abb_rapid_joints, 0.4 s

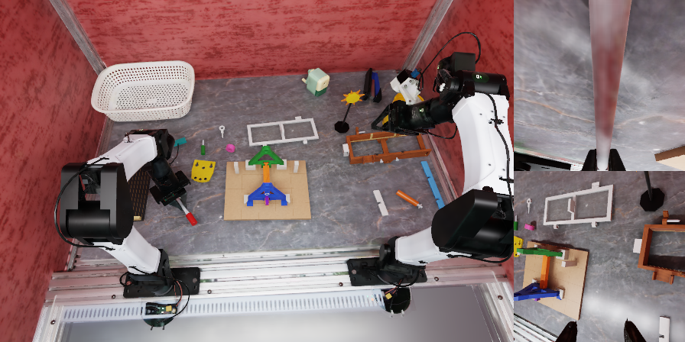R joints -14 84 87 -76 -32 -10, 309 -287 242, 37 44 -82, 10 -90 -43, 32. L joints -3 95 58 -69 12 -36, 207 258 45, -29 -18 -94, 57 -82 -1, 8. Camera -133 34 831, 49 0 -87, -5 -100 -2
T_ROB_R: MoveAbsJ [-14.0,83.9,86.8,-75.5,-31.8,-9.7], vmax, fine, tool0;
T_ROB_R: g_MoveTo 32.3;
T_ROB_L: MoveAbsJ [-2.8,95.2,58.1,-68.7,11.7,-36.2], vmax, fine, tool0;
T_ROB_L: g_MoveTo 8.2;

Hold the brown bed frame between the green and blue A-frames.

T_ROB_R: g_MoveTo 32.9;
T_ROB_L: MoveAbsJ [-4.8,95.4,55.3,-63.8,15.5,-44.1], vmax, fine, tool0;
T_ROB_L: g_MoveTo 0.0;
